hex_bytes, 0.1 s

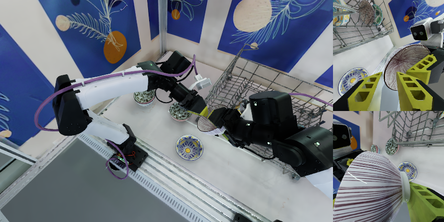R 164 437 255, -42 70 58, 66 67 -33, 57. L 130 444 303, 76 42 -49, 8 -82 -57, 24. Camera 708, 0 82 58, 100 0 0

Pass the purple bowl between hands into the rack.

8048038018008008009DE7E28027D58047FA811BD0
